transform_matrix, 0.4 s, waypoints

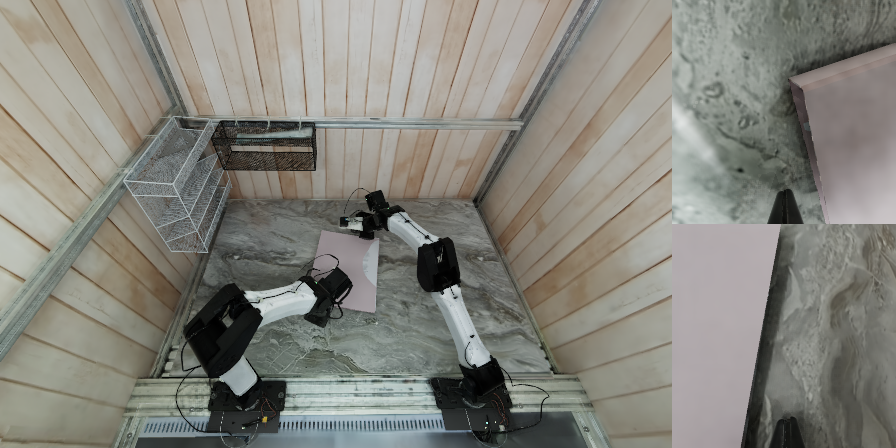R 565 -11 14, 33 52 -79, 92 -2 38, 0. L 232 108 20, 27 -2 -96, 88 -40 25, 0. Camera -126 72 876, 65 -1 -76, -1 -100 1
right matrix: -0.186 0.924 0.334 0.565 0.854 -0.016 0.520 -0.011 0.486 0.382 -0.786 0.014; gripper: 0.000
left matrix: 0.392 0.879 0.270 0.232 0.915 -0.403 -0.016 0.108 0.095 0.253 -0.963 0.020; gripper: 0.000

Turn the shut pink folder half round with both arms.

right matrix: -0.096 0.977 0.192 0.540 0.787 -0.044 0.616 -0.014 0.610 0.210 -0.764 0.015
left matrix: 0.400 0.876 0.269 0.252 0.912 -0.410 -0.022 0.108 0.091 0.254 -0.963 0.022
